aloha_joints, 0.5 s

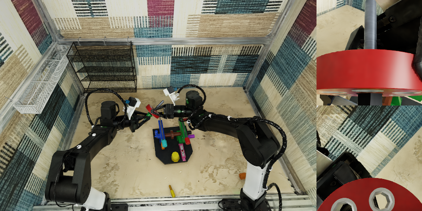R joints 32 109 69 31 -51 42, 371 73 234, 13 99 -9, 64 -16 -75, 80. L joints -7 84 47 12 59 9, 352 115 215, 36 -91 -22, -89 -41 21, 22. Camera -147 70 872, 65 -2 -76, -4 -100 -1
[-0.125, 1.464, 0.824, 0.211, 1.028, 0.165, 0.23, 0.565, 1.894, 1.213, 0.534, -0.882, 0.733, 0.85]

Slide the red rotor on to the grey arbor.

[-0.122, 1.466, 0.825, 0.202, 1.038, 0.167, 0.10, 0.569, 1.902, 1.224, 0.521, -0.893, 0.724, 0.82]
